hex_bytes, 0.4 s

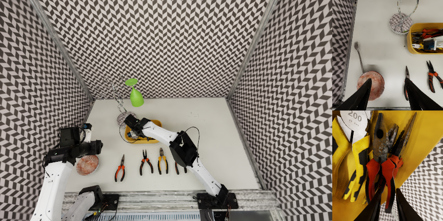R -131 794 517, 10 77 63, -38 -56 74, 31. L -383 686 335, -1 82 57, 100 0 2, 67. Camera 869, -1 77 64, 100 1 0

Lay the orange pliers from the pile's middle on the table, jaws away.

8037F7801800800800A818008008008008008004C9
